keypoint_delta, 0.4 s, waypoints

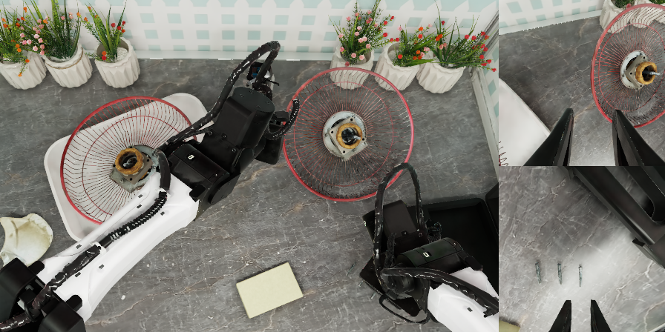R 257 796 157, 12 98 13, 77 -1 -64, 18. L 44 666 405, 36 60 72, 92 -12 -37, 32. Camera 867, 2 90 43, 100 -2 0

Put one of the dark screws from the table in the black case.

R501559502502500497496500504 L500500500504499498496501502
